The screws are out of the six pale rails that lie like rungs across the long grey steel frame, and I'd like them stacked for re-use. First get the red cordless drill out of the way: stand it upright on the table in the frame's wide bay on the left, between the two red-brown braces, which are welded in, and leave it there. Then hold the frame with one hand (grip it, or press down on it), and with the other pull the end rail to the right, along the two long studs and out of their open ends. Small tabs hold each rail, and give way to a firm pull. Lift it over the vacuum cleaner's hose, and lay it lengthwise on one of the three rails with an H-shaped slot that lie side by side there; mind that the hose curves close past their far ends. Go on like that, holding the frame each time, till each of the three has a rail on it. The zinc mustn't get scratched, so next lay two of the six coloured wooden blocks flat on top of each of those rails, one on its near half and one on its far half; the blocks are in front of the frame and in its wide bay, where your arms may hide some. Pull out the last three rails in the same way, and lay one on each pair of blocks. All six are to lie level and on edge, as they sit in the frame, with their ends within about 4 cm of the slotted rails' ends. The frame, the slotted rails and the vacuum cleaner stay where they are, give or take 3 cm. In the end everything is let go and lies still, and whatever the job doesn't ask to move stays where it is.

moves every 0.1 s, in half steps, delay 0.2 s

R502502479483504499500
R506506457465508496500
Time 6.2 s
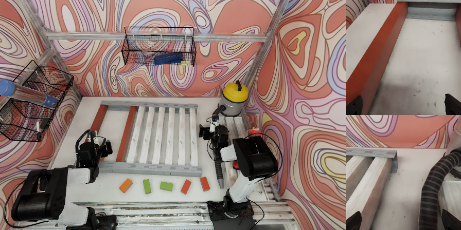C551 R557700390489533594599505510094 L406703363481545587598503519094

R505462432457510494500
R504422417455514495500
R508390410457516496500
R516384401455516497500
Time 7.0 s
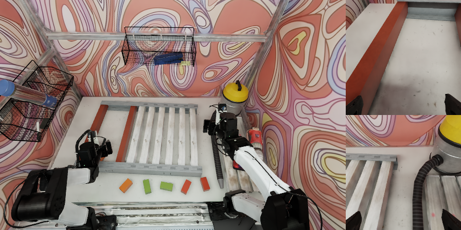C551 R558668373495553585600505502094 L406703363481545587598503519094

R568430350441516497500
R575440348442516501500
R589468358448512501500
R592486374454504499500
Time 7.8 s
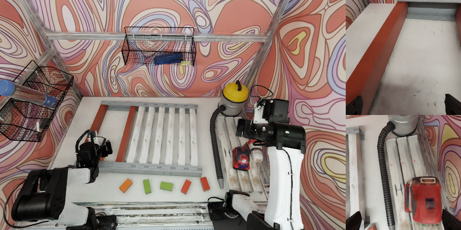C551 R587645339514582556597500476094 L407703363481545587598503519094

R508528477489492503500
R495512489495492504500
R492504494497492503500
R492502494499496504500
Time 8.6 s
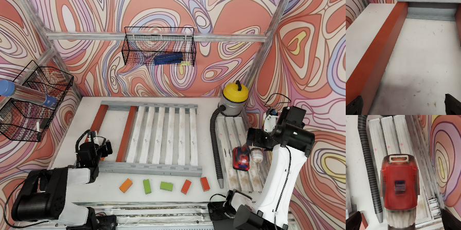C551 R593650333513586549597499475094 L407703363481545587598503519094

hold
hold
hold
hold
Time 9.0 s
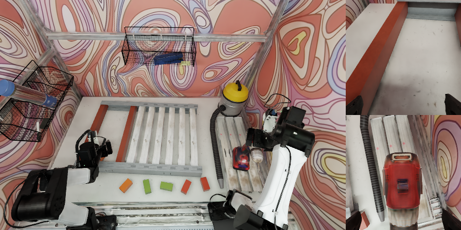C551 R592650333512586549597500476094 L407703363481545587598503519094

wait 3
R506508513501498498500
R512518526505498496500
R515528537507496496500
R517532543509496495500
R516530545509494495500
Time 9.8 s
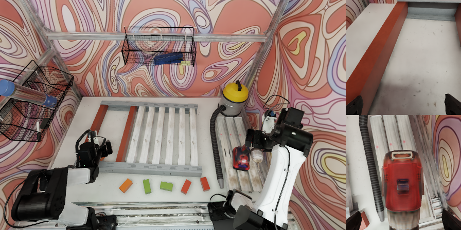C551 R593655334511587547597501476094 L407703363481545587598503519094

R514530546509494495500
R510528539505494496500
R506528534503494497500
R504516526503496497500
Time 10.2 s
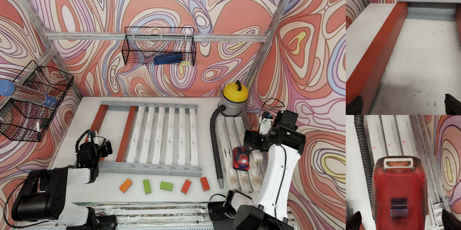C551 R594661337511587548597501477094 L407703363481545587598503519094

R502506522503496497500
R503496518505498496460
R503496516503498497460
R502496514503498497460
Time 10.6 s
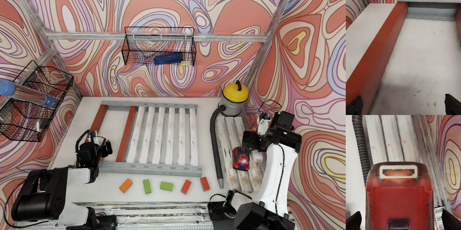C551 R594664339510587547598501478085 L407703363481545587598503519094

R504496513503498497460
R504496513503498497460
R503496511503498497460
R505496511
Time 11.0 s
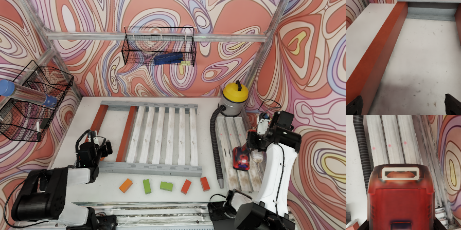C551 R594664339510587548598501478056 L407703363481545587598503519094

R505496511
R513460536522498489490
R522422558540496482490
R523394564552496478490
R524370566559496474490
R520362561559496474490
R518356553558496476490
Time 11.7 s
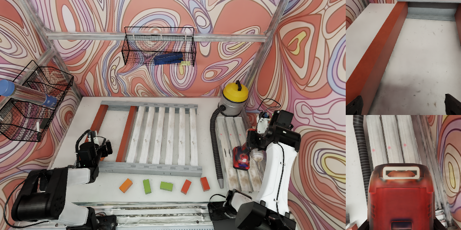C551 R595664341511587549598500479056 L407703363481545587598503519094

R513352538548496479490
R507354525539498484490
R502344522538498487490
R499338519538496487490
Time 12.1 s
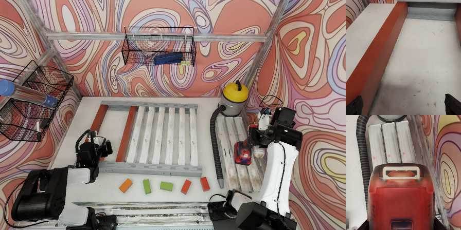C551 R596657344513584553598498480056 L407703363481545587598503519094

R484348524540494486490
R469358530544490487490
R435382534543482489490
R410398533541478496490
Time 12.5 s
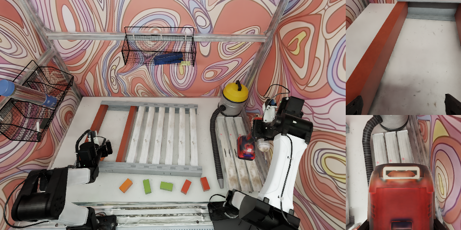C551 R594646345512582555599497483056 L407703363481545587598503519094

R375404537542470500490
R353402540545464505490
R337394543549458510490
R332390546548458515490
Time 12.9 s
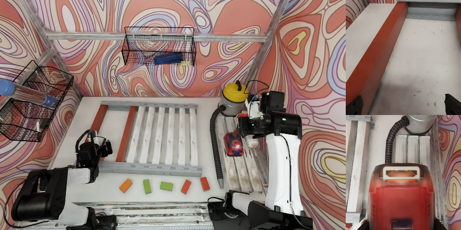C551 R573645348499583555600497506056 L407703363481545587598503519094

R331386551549458519490
R331382557550458520490
R331376555551458524490
R329370556550456529490
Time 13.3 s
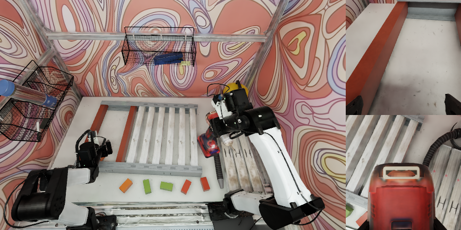C551 R547645348481585550593500536056 L407703363481545587598503519094

R330366551551454531490
R328364547550452533490
R339362542548452536490
R348362537546454536490
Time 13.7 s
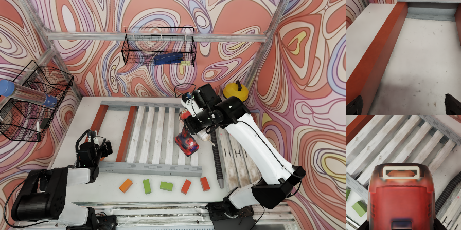C551 R520645352468585543580500560056 L407703363481545587598503519094

R370364533545460539490
R386366530543466539490
R405372533546474543490
R415376538547480546490
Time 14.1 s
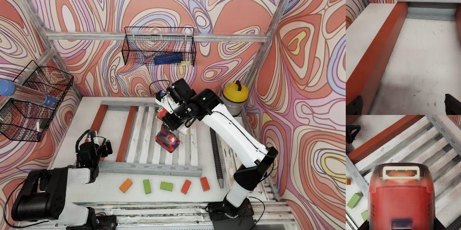C551 R496644355457583534562500578056 L407703363481545587598503519094

R437390534545488547490
R452402533543492546490
R464410527538494543490
R478396517537496541490
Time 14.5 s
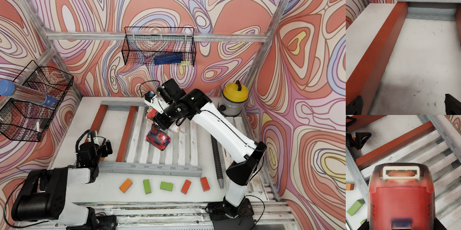C551 R488649357453582533556498583056 L407703363481545587598503519094

R483376513535498542490
R486364515535498542490
R486362515535498542490
R485370513534498538490
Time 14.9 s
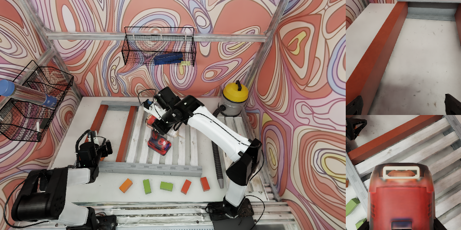C551 R488658357456585530555499583056 L407703363481545587598503519094

R487380512531498534490
R489388512529498533490
R491396511526500530490
R492406509523500529490
R494410508522500525490
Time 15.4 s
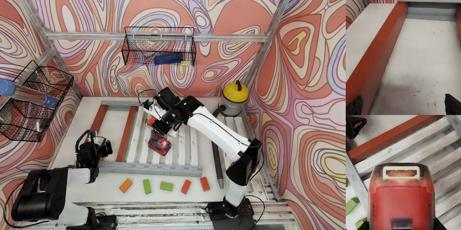C551 R489659357457586529555499583056 L407703363481545587598503519094

R496418507520500523490
R499430504516500518490
R502446501510500514490
R508460498507500510490
R511474495504500505490
R515484493501502502490
R516496491497502497490
R516496491
R516494491
R516494491
R516494491
R516494491
R516494491
R516494491
R516496491
R516496491
R516496491
R514496492
R514496492
R514496490
R510494491
R508494493
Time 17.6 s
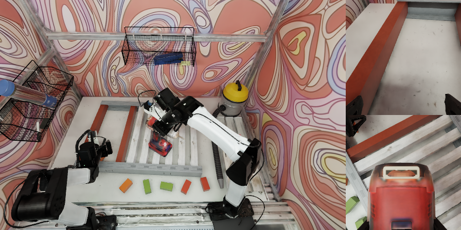C551 R489659356458586529555499583056 L407703363481545587598503519094

R505496496
hold
R499496498
R498496499
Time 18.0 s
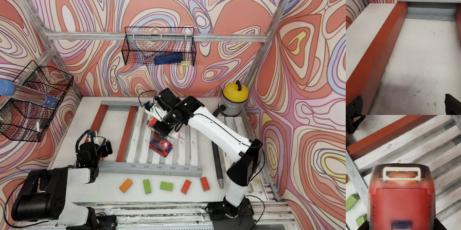C551 R490659355459587528556499583056 L407703363481545587598503519094

R498496501
R498496501
R498496501
R496496501
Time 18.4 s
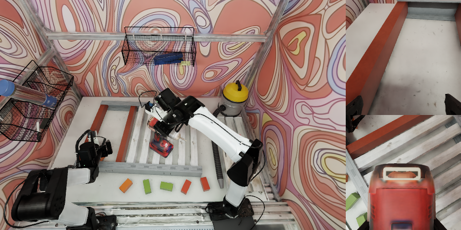C551 R491659355460587528556500583056 L407703363481545587598503519094

R486500515504500505490 L537486497508520498481
R475504526507500508490 L574470497513540496481
R475504526507500508539 L625448485525566494489
R475504526507500508539 L661420481536586493500
R475504526507500508533 L678406474542594494500
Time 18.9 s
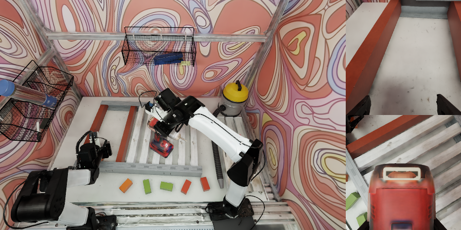C551 R491659355460587528556500583060 L414703362493544590600501507075

R475510526506500507500 L681404471544598493500
R473514527506500507500 L681408462544598493500
R471516530506500507500 L677412457542596494500
R489502514501500502500 L674414454542596494500
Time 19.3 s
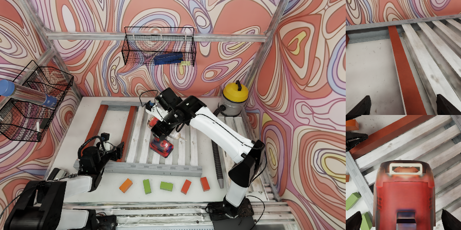C551 R491658355458586529556499583093 L440691359537527589593498462075

R508486498495498497500 L670418455542594494500
R523462487494498493500 L655420466539586492500
R531440478494498493500 L641424470538578493500
R532432476494498495500 L606438479530558495500
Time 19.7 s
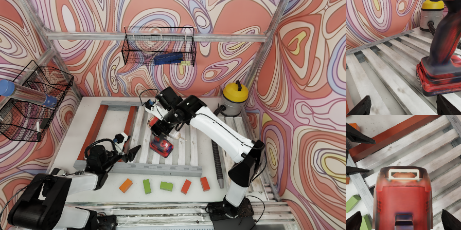C551 R491655355457585529556499583093 L463684353570514570570501429075

R534438475492498494500 L577452485524542497500
R523452487494500495500 L541470490516524497500
R513464496497500497500 L521480494512514498500
R540494521495514497469 L511486495508508500500
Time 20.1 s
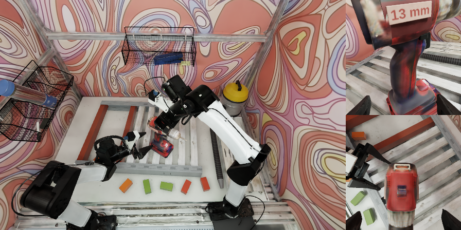C551 R495639353454583532555499583093 L479676351587505549548508413075

R572514545495528497469 L508486498508506500500
R611546577496552499483 L508488498508506500500
R630552592502568506500 L508488498508506500500
R624568601507578508500 L506490498506504500500
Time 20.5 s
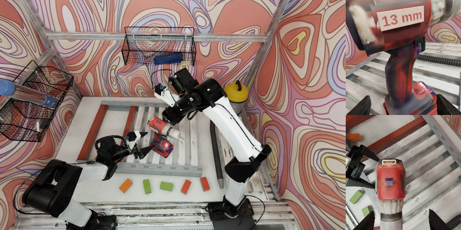C551 R503638357458584534562500578063 L480676351589504546546509412075

R610580609512582511500 L504492499
R587608608511582509500 L502496499
R571628604509582510500
R554638590506578507500
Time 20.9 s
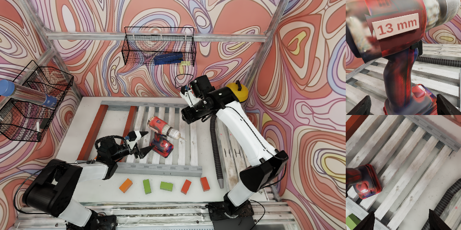C551 R525653367473586543586502550063 L481675351590503544544512411075

R545640580508576506500
R527642563502566501500
R514652548497556497500
R505622532494540495500
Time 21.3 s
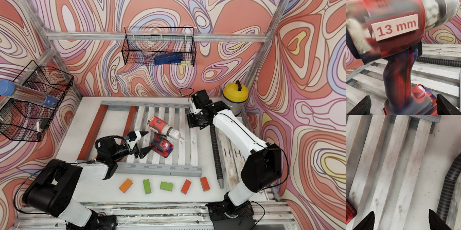C551 R535681376491589545599503514063 L481674351590503544544512411075

R502588520496528495500
R499542517503518497500
R498520513505512496500
R499514511503508497500
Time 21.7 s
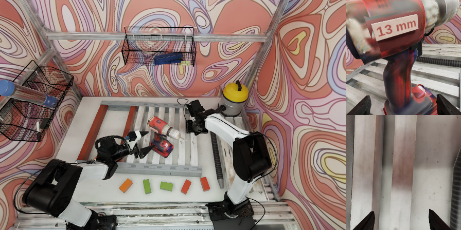C551 R536697378499591541600502498063 L481674351590503544544512411075

R500516506501506496500
R501516504500506494500
R501516504500504494500
R501514502501504496500
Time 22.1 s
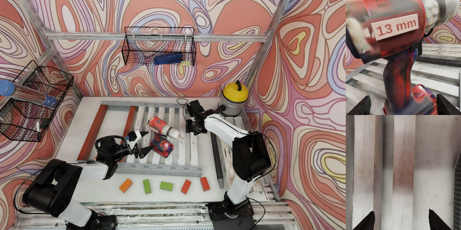C551 R536697379500591542600502496063 L481675351590503544544512411075

R501510502
R502506501
hold
hold
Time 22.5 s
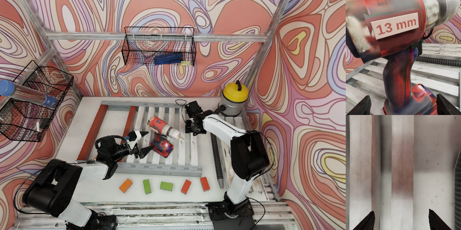C551 R536698379502590543600501495063 L481675351590503544544512411075

hold
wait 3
L512500511500498500500
L523500520499496498500
L536502529
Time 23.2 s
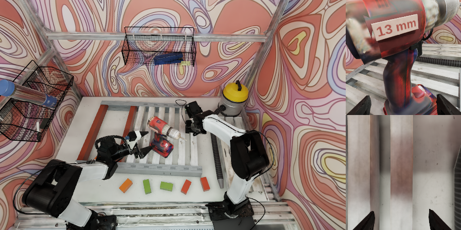C551 R536698380502590543600500494063 L481674351590503544544512411075

L541514534496494501500
L542522535494494502500
L541520534494494502500
L536522529492496502500
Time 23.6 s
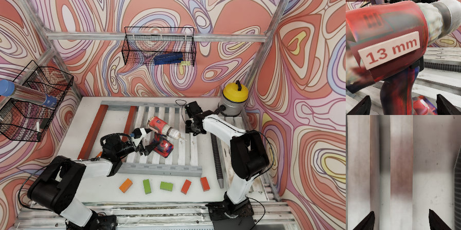C551 R536698380502590543600500494063 L488671354590501543543515411075

L531524526492496502500
L518526518492496502500
L508528514492496502500
L500528508492498502460
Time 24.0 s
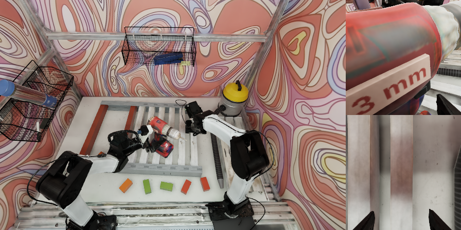C551 R536698380502590543600500494063 L494671357590500544543515411075

L500526508492498502460
L500524506494500502460
L501522504492500500460
L501520504492500500460
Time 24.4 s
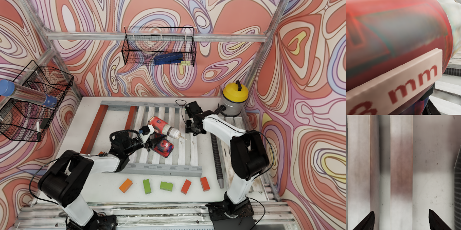C551 R536698380502590543600500494063 L494672358589501545544515412042

L501520504492500500460
L501520504492500500490
L501520504492500500490
L499440498523500485490
L495360491552502470490
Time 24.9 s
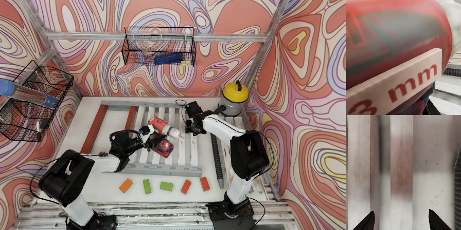C551 R536698380502590543600500494063 L494672358589500545544515412042

L490314482566502463490
L483268472580502455490
L482256468580502455490
L479242465583502456490
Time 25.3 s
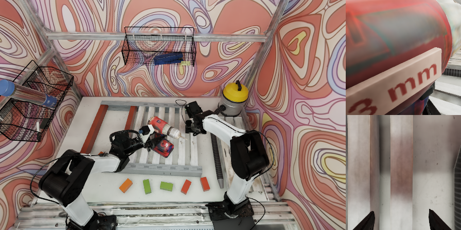C551 R536698380502590543600500494063 L494672358589500545545515412042

L476230468578498460490
L471220467573496464490
L453210475573484459490
L433210487575472457490
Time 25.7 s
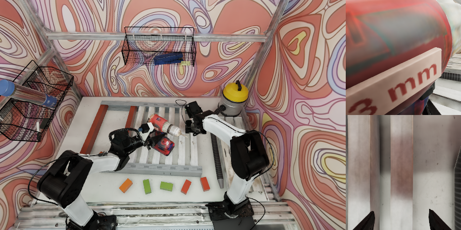C551 R536698380502590543600500494063 L494667358589498545545515412042

L398220508571450452490
L366228526568432448490
L334228537567414444490
L313222539568404442490
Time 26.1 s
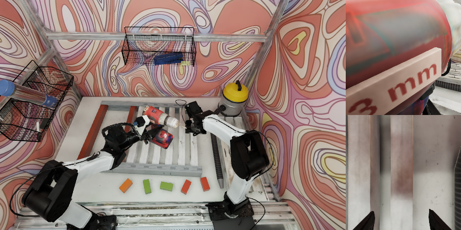C551 R536698380502590543600500494063 L490653361584493554554517418042

L305224531570400439490
L303224524571402439490
L305230519574402440490
L308236514576404442490
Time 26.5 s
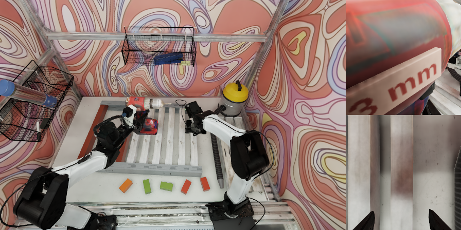C551 R536698380502590543600500494063 L466649377547492588588513454042

L312252515577404443490
L318278519575406444490
L327310521570410450490
L334328518569412452490
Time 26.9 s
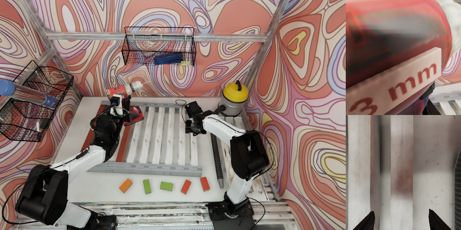C551 R536698380502590543600500494063 L443644390502490599600508499042

L351332511573420457490
L366328507576428461490
L391330499579442466490
L408334494581454470490
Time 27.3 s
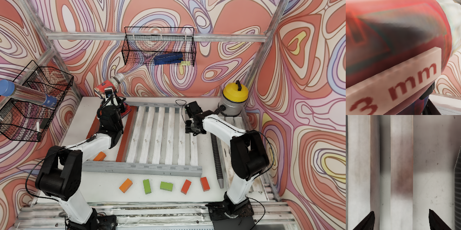C551 R536698380502590543600500494063 L424653403460495592591507540042

L433350485584468473490
L450364480589478475490
L467376474589488477490
L479382473590494479490
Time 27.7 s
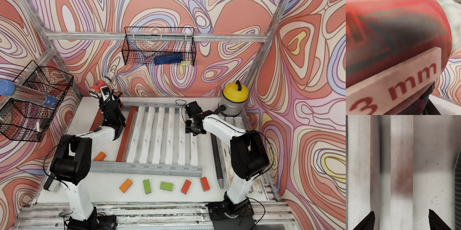C551 R536698380502590543600500494063 L414660409443495582582505557042

L484374469588496482490
L486366467588498482490
L485354465587498482490
L485346463583498483490
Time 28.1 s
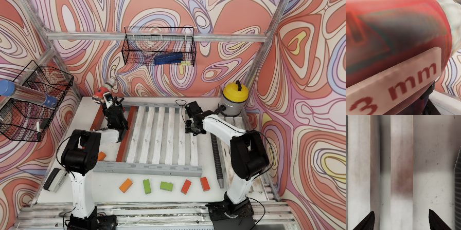C551 R536698380502590543600500494063 L413672411441494580580503559042

L486354467573500484490
L488364472563500487490
L491378476557500489490
L490390480552500491490
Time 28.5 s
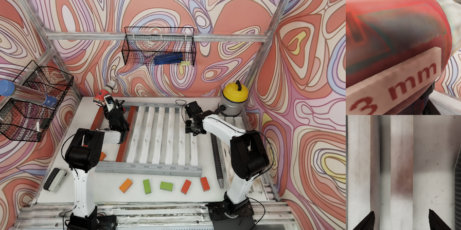C551 R536698380502590543600500494063 L413674411440493580580501560042

L490402482546500493490
L491406484541500492490
L492408486539500492490
L492408488539500492490
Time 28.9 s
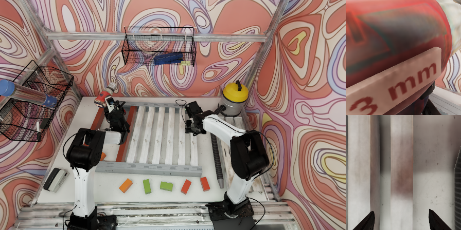C551 R536698380502590543600500494063 L413679411440495580580504560042

L493408490539500492490
L493412492538500493490
L494422495534500494490
L494446495524500497490
